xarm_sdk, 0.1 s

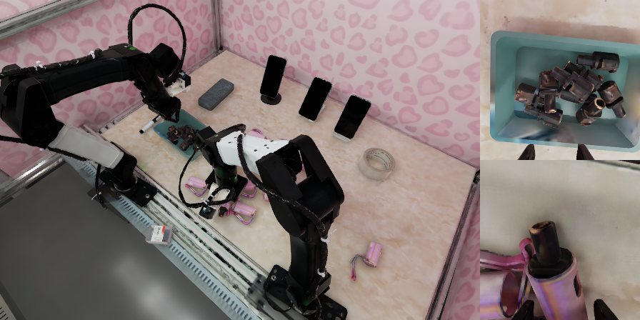R 126 5 30, 0 0 -100, -6 100 0, 42. L 225 282 125, 24 -3 -97, -9 -100 1, 29. Camera -169 -224 733, 49 31 -81, 53 -84 0
right.set_servo_cartesian([125.7, 5.1, 29.5, 179.9, 0.3, -176.7])
right.set_gripper_position(396)
left.set_servo_cartesian([224.7, 281.7, 125.0, 179.6, -13.8, -5.0])
left.set_gripper_position(274)

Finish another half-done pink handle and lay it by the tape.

right.set_servo_cartesian([122.4, 2.7, 19.2, 180.1, 0.2, -177.4])
right.set_gripper_position(392)
left.set_servo_cartesian([224.8, 281.8, 125.3, 179.6, -13.8, -5.0])
left.set_gripper_position(270)
